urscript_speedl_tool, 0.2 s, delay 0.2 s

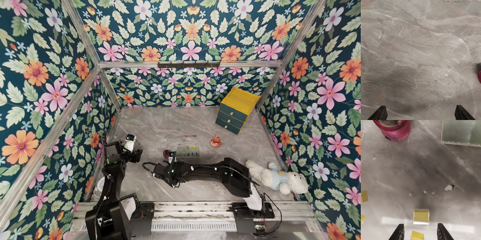R -47 855 299, -6 90 44, 99 1 10, 34. L -269 782 406, 19 65 73, 97 0 -25, 69. Camera 906, -1 78 63, 100 1 0

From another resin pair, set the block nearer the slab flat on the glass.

speedl(in_tool([0.000, 0.000, 0.000, 0.01, 0.00, 0.01]), a=5) # right
rq_move(161) # right
speedl(in_tool([0.000, 0.000, 0.000, 0.00, 0.00, 0.00]), a=5) # left
rq_move(62) # left
